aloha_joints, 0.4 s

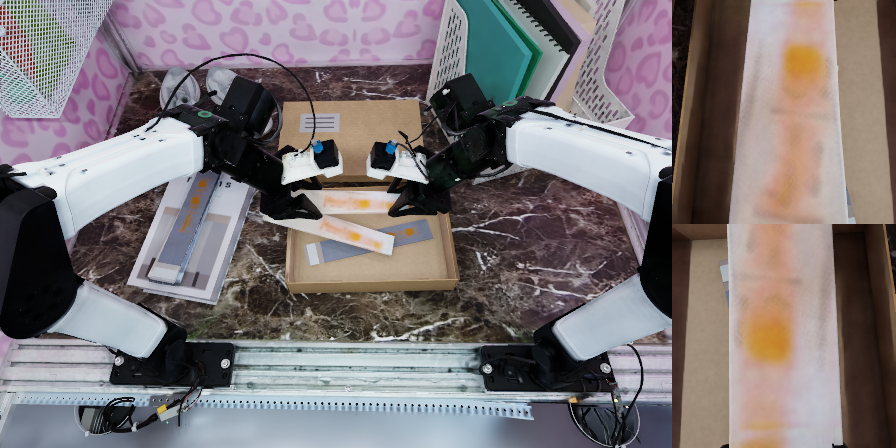R joints 27 89 60 -42 -35 -56, 249 -68 127, -2 63 -77, 100 -1 -3, 36. L joints -28 86 59 -40 34 53, 248 68 137, 2 -64 -77, -100 -4 1, 54. Camera -119 1 713, 49 5 -87, 2 -100 -4
[-0.484, 1.502, 1.029, -0.705, 0.585, 0.929, 0.60, 0.465, 1.548, 1.045, -0.732, -0.617, -0.980, 0.41]

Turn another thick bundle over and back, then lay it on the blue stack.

[-0.487, 1.491, 1.026, -0.696, 0.575, 0.935, 0.28, 0.467, 1.532, 1.044, -0.723, -0.603, -0.982, 0.26]
